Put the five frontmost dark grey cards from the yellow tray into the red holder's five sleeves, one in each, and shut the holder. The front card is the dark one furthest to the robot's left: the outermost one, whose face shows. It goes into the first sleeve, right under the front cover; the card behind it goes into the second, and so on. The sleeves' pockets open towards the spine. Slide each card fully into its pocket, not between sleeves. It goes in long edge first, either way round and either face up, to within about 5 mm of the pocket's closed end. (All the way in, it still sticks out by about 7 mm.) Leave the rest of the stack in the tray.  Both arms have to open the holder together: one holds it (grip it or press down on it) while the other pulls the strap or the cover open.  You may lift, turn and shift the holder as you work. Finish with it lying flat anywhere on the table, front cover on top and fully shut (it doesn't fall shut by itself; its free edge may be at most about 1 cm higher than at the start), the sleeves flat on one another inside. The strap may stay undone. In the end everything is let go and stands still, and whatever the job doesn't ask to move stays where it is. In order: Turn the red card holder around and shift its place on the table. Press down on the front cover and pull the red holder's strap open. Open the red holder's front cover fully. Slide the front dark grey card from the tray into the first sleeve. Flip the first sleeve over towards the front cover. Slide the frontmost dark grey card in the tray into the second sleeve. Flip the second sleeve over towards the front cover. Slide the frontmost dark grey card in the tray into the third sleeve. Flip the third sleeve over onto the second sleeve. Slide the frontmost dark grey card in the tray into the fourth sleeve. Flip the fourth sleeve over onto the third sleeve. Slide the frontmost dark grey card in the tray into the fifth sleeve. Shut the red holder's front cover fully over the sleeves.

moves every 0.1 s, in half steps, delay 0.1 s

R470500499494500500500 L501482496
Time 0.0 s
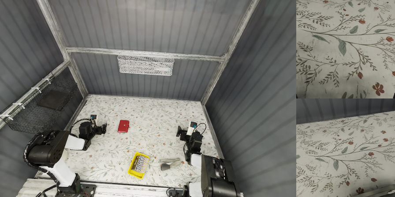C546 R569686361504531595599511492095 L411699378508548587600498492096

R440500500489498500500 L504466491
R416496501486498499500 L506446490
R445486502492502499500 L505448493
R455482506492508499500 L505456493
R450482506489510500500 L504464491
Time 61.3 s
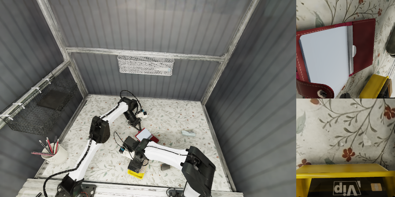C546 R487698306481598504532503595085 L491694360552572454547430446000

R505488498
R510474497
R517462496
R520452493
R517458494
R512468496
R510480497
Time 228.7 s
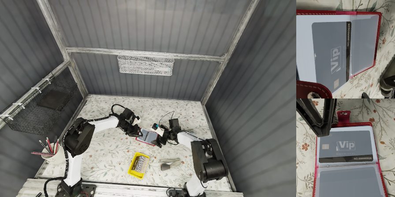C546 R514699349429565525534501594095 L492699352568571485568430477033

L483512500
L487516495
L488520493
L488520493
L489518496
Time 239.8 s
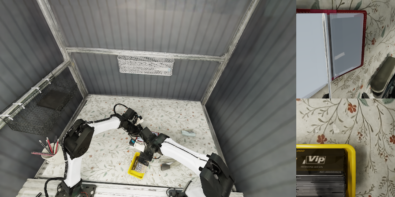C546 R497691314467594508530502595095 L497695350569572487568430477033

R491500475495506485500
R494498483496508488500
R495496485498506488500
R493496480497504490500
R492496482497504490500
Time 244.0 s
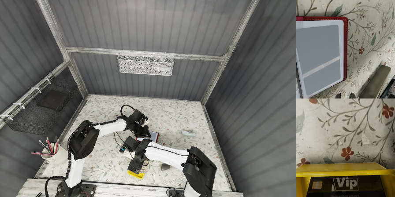C546 R488698306480598505533502594095 L507693349569572489569431478009

L445498498497506501500
L452510492495508502500
L457516489496508500500
L454516491496508500500
L462512494496506500500
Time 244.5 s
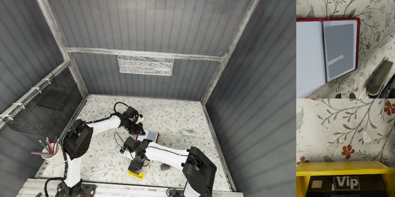C546 R488698306481598504533502594095 L498692352568572489569431478009

L468508494
L474508490499506497500
L474510490
L473512492
L476508495
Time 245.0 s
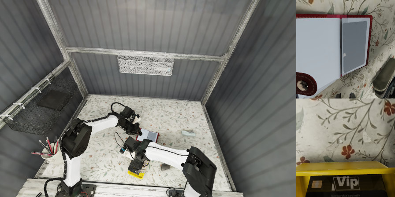C546 R488698306481598504533502594095 L492694353568573488570431479009

L478506496
L477508493
L482506491
L487506489
L492502488
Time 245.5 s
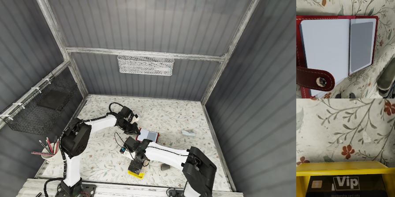C546 R488698306481598504533502594095 L490695354568572489569431478009

L492502486
L492502486
L492502488
L495500491
L496500494
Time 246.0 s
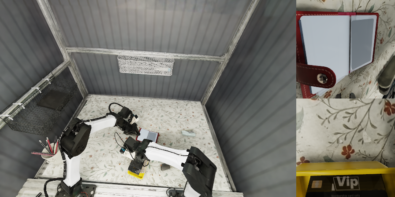C546 R488698306481598504533502594095 L489695353568572488569431477009

L498500495
hold
hold
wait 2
R499498502500500500495
R499498502500500500495
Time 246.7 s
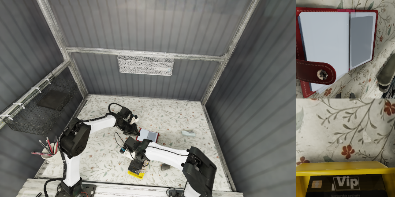C546 R488698306481598504533502594094 L489695352569571487568430477009

R497498501500500500495
hold
hold
hold
hold
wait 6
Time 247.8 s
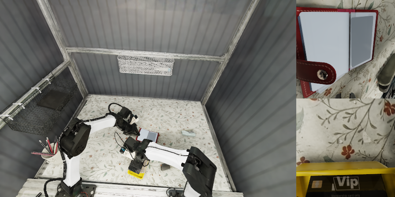C546 R488698306481598504533502594089 L489695352569571487568430477009

hold
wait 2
R500502500498500499495
R500502500498500499495
R500502500500500500495
R500502500500500500495
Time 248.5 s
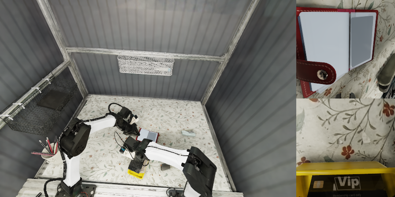C546 R488698306481598504533502594085 L489695352569571487568430477009

R500502500500500500495
R500502500500500500495
R500502500500500500508
hold
hold
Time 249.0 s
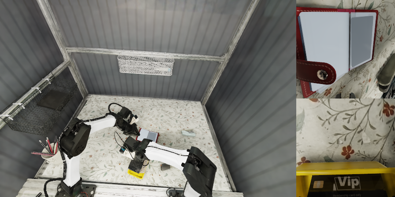C546 R488698306481598504533502594085 L489695352569571487568430477009

hold
R505490498
R512478496
R517464494
R521452491
R518454492
R515466495
R512478496
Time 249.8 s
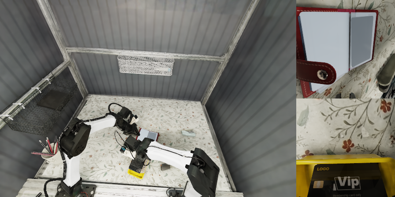C546 R489694305481598504533502594085 L489695352569571487568430477009

R508484497
R504482500
R504482500
R504484500
R502488501
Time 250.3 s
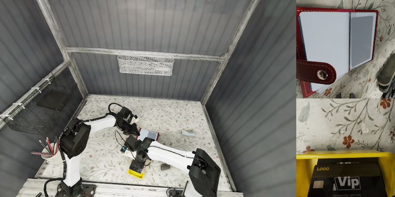C546 R490693305482598504533502594085 L489695352569571487568430477009

R500494500
hold
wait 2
R504482500
R507466498
R513452501
